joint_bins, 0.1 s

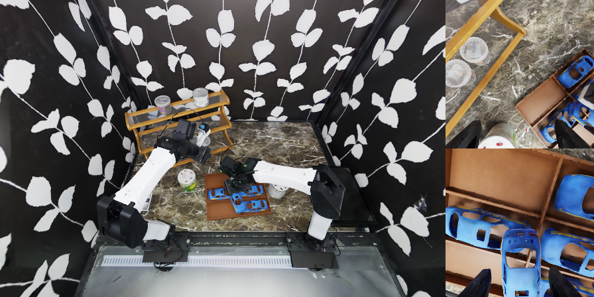R joints 61 105 78 -51 4 38, 209 17 89, 18 14 -97, 35 -93 -7, 58. L joints -21 76 72 -49 9 9, 319 161 228, 49 -34 -80, -54 -84 3, 74. Camera -158 75 873, 61 0 -79, 1 -100 1

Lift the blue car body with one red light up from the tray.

128 128 128 128 128 128 161 128 128 128 128 128 128 201
